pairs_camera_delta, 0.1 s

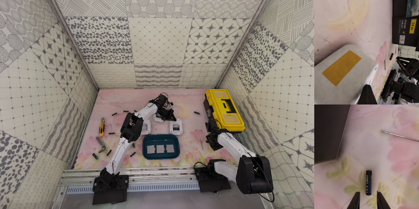R 396 275 875, 38 47 80, 28 76 -58, 25. L 135 116 968, 78 52 36, 56 -31 -77, 0. Camera 902, 2 -61 -80

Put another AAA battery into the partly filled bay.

R: position x=+0 y=+0 z=+1 rotation rx=+0.3 ry=-0.1 rz=+0.3 grip=+1 | L: position x=-5 y=+5 z=+8 rotation rx=-1.0 ry=-2.2 rz=+0.4
